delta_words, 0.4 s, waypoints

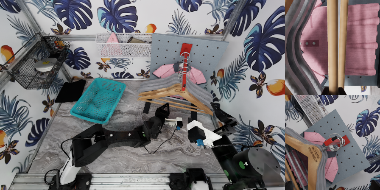R 202 374 220, -25 -2 97, 55 -83 12, 93. L 137 592 398, 48 -2 88, 0 100 2, 10. Camera 798, 0 78 63, 100 0 0

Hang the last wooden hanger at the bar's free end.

R down 1 away 1 cw 1 open 1 L right 2 down 9 away 2 tipleft 1 close 10
